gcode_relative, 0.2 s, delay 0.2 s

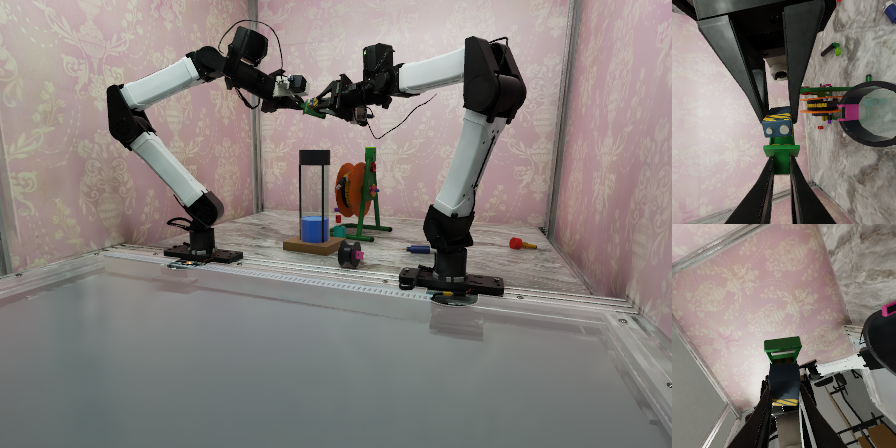R 188 60 389, 22 97 -13, -43 -2 -90, 25. L 183 116 390, 81 -49 -32, -33 7 -94, 15. Camera -796 -343 273, 92 33 -19, 34 -94 0

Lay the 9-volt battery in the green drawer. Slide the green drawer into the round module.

T1 G91 G1 X-0.1 Y0.0 Z-0.5 A0.0 B0.0 C0.0 S0.0
T2 G91 G1 X0.0 Y0.0 Z0.0 A0.0 B0.0 C0.0 S0.0
